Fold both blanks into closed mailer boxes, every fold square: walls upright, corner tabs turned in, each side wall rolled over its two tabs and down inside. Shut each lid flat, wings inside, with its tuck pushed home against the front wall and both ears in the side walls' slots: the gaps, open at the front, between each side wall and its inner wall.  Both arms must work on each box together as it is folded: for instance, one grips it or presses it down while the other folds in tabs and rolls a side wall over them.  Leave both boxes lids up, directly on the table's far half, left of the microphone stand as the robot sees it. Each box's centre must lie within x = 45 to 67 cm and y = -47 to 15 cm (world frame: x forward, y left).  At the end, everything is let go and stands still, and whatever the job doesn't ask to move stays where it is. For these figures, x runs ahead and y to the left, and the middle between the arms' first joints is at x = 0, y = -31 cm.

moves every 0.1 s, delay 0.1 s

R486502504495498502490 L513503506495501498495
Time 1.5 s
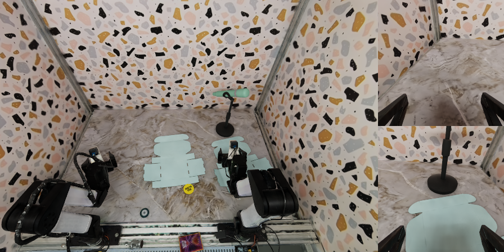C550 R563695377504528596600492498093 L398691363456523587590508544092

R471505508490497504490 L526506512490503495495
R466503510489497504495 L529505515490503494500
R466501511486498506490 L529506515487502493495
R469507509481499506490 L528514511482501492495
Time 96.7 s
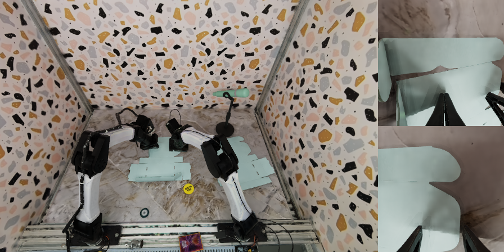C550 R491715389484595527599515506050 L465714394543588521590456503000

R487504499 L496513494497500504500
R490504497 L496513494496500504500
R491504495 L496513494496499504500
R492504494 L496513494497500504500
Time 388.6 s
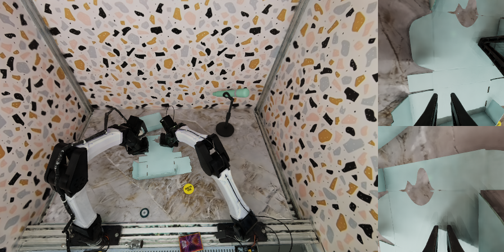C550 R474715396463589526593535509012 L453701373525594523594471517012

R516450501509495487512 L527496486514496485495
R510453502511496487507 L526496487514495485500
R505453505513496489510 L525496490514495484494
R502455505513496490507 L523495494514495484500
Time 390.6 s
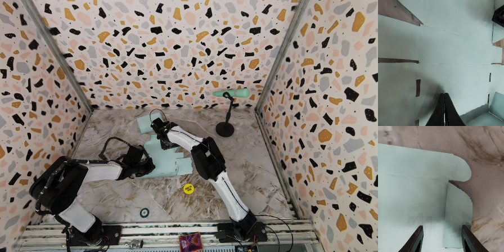C550 R486712394507591540597485517047 L463713361542579544584448514000

R495498506504499503500 L500510499
R495497506504500503500 L500510498
R495496506504500503500 L499510497497500501500
R495493506504500503500 L498510495496500501500
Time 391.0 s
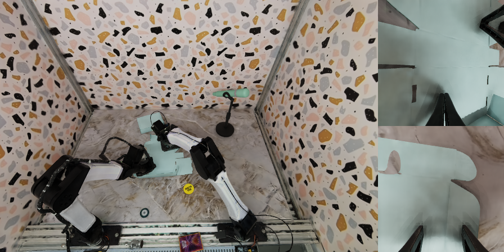C550 R486714394507591541597485517047 L464713363543578546583446513000

R496492506503500503500 L497509494496500502500
R495492505503500503485 L496509493495500502500
R493492504503499503485 L496509493495500502500
R492492503503499503476 L496509493495500502500
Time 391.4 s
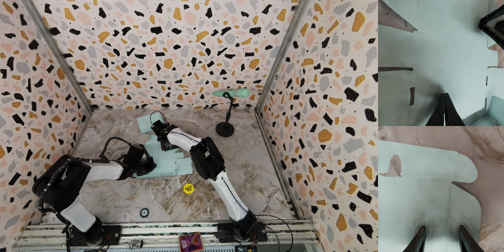C550 R486715395506591541597485517033 L465714363543578546583446513000

R492492503502500503483 L496509493495500502500
R492492503502500502475 L496509493495500502500
R491491503502500502483 L496509493495500502500
R493491503502500502500 L496509493495500502500
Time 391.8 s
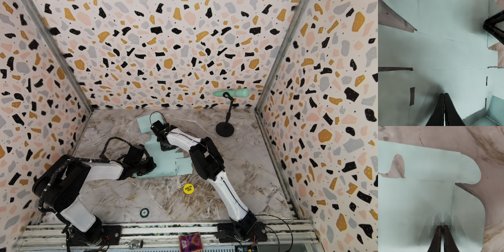C550 R485715395507591542597485517000 L465714363543578546583446513000

R494490502502500503500 L496509493495500502500
R494490502502500503500 L496509493495500502500
R494490502502500503500 L496509493495500502500
R494490502502500503500 L496509493495500502500
R494490502502500503500 L496509493495500502500
R494490502502500503500 L496509493495500502500
R494491502502500503500 L496509493495500502500
R495491502502500503500 L496509493495500502500
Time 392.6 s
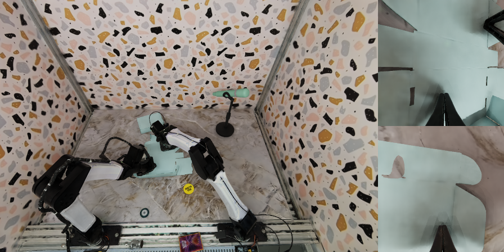C550 R484715395507590542597485517000 L465714363543578546583446513000

R496491503502500503500 L496509493495500502500
R498491503 L496509493495500502500
R499492503 L496509493495500502500
R499492502 L496509493495500502500
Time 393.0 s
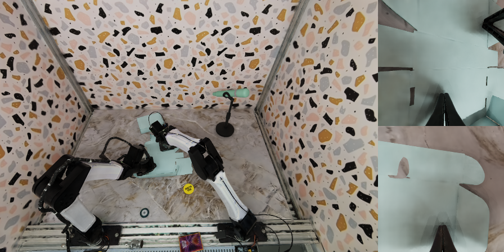C550 R483715395506590543597486517000 L465714363543578546583446513000

R499492502 L496509493495500502500
R499493501 L496509493495500502500
R499493501 L496509493495500502500
R499493501 L496509493495500502500
R500493501 L496509493495500502500
R500495501 L496509493495500502500
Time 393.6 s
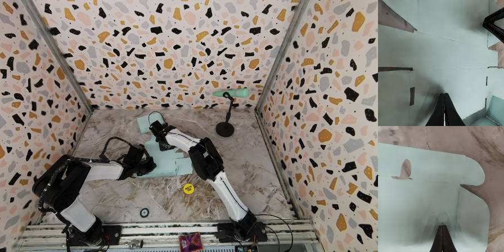C550 R483714395505590543598487517000 L465714363543578546583446513000

R500498500 L496509493495500502500
L496509493495500502500
R500502500 L496509493495500502500
R501502500 L496509493495500502500
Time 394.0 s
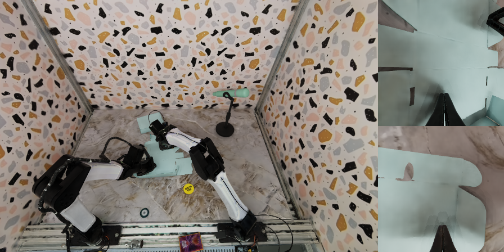C550 R483713395504590544598487517000 L465714363543578546583446513000

R501502500 L496509493495500502500
R500502500 L496509493495500502500
R500502499 L496509493495500502500
L496509493495500502500
L496509493495500502500
L496509493495500502500
R505488500498503504500 L496509493495500502500
R510474500496506508500 L496509493495500502500
R510473500494507511514 L496509493495500502500
R512474502494508513506 L496509493495500502500
R511484502494506512500 L496509493495500502500
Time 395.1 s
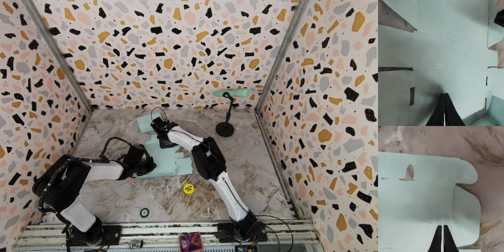C550 R484707396498591541599497513008 L465714363543578546583446513000

R510496498493503511500 L496509493495500502500
R509505495492501510507 L496509493495500502500
R509509494492499510507 L496509492495500502500
R508507497494499511507 L496509493495500502500
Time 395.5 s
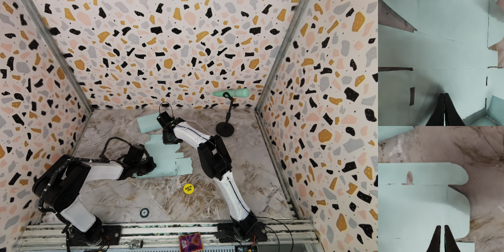C550 R486706395490593535599507510008 L465714363543578546583446513000

R507504499495499512500 L496509493495500502500
R506501501496498512505 L496509493495500502500
R504500502496498513500 L496509493495500502500
R505501501496497513506 L496509493495500502500
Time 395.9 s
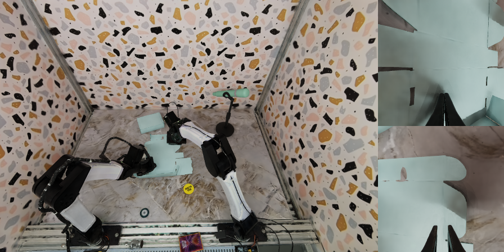C550 R489707395480593530598519508014 L465714363543578546583446513000

R506502500496497512500 L496509493495500502500
R506502499496497512506 L496509493495500502500
R505501500496496512500 L496509493496500502500
R504501499496496512505 L496509493495500502500
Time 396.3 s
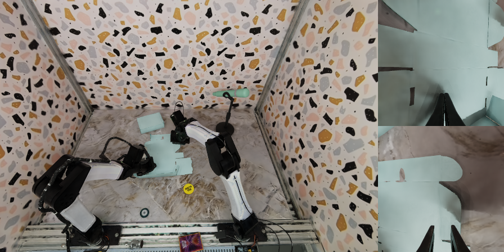C550 R491708396470592526595529507022 L465714363543578546583446513000

R504501499496496512500 L496509493495500502500
R505501498496496513506 L496509493496500502500
R505500498496496513500 L496509493495500502500
R505499498496496513506 L496509493495500502500
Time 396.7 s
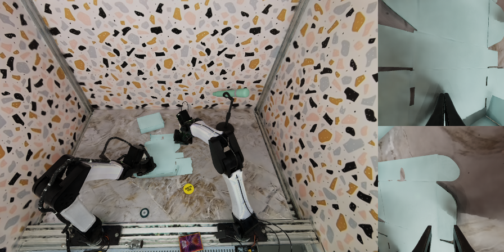C550 R493709396460589521592540506029 L465714363543578546583446513000

R504499499496496513500 L496509493495500502500
R504499498496496513505 L496509493495500502500
R504499497496496513500 L496509493496500502500
R503500496497496510500 L496509493496500502500
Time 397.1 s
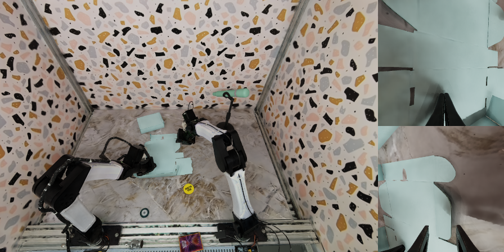C550 R495708397450585518587550504035 L465714363543578546583446513000

R500500496498496507500 L496509493495500502500
R498503496499496505500 L496509493495500502500
R497508495500496503500 L496509493496500502500
R497513496500497502500 L496509493496500502500
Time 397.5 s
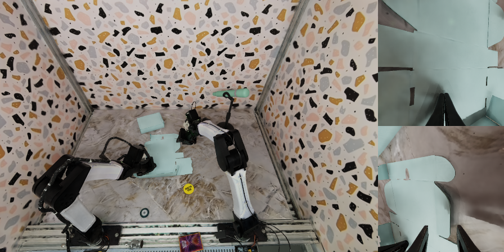C550 R495708397446583516584554504035 L465714363543578546583446513000

R498517495499497502500 L496509493495500502500
R498517495499497501500 L496509493495500502500
R498517494499497501500 L496509493496500502500
R498517494498497501500 L496509493495500502500
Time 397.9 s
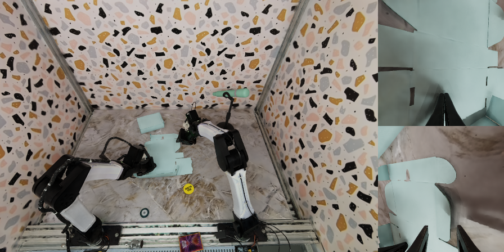C550 R495709398446582518584554505035 L465714363543578546583446513000

R499519493497498501500 L496509493495500502500
R499519494497498501500 L496509493495500502500
R499521493497498501500 L496509493495500502500
R497520492497498500500 L496509493496500502500
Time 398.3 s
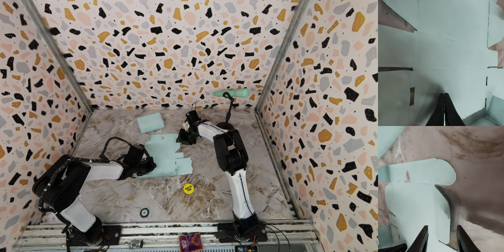C550 R495709398445582519584555506035 L465714363543578546583446513000

R495519492496498500500 L496509493496500502500
R494517492496498500500 L496509493495500502500
R492517493496498500500 L496509493495500502500
R490517493496498500500 L496509493496500502500
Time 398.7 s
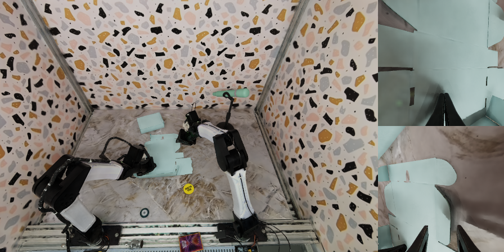C550 R494710397445582518583555506035 L465714363543578546583446513000

R489518494496498500500 L496509493496500502500
R489518495497499500500 L496509493495500502500
R489518496497499500500 L496509493495500502500
R490519497497499500500 L496509493495500502500
